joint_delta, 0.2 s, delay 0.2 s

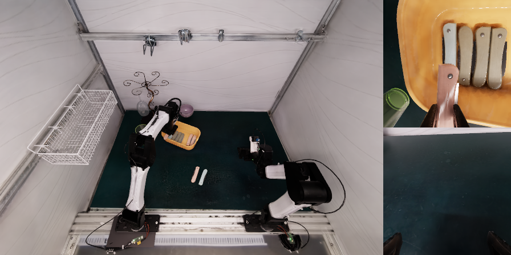R joints -2 92 25 37 -11 1, 386 -284 60, 85 17 -50, 14 -99 -10, 94. L joints -16 132 121 -69 -10 9, 481 199 92, 22 12 -97, -39 -90 -20, 20. Camera -121 56 872, 64 -1 -77, 0 -100 1

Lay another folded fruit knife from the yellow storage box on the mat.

L533293238611567520493
